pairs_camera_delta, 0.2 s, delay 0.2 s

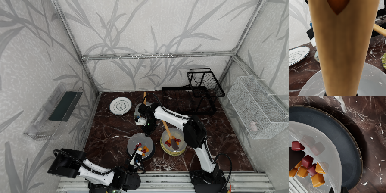R 16 262 855, -19 82 53, 60 -33 73, 6. L -35 315 743, 28 -69 67, 94 34 -4, 17. Camera 904, -4 -66 -75

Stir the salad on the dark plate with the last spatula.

R: rotation rx=+0.1 ry=+0.0 rz=-0.1 grip=-5 | L: position x=+19 y=-24 z=+10 rotation rx=-4.3 ry=+9.0 rz=-19.3 grip=-17
